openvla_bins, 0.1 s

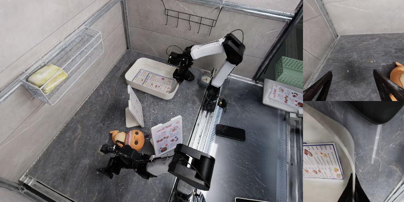R 186 -118 1201, -7 60 80, 89 39 -22, 2. L -223 276 840, -90 9 42, 24 -70 67, 94. Camera 955, 0 -60 -80

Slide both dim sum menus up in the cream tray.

127 122 125 133 127 123 0 125 118 125 123 127 135 255
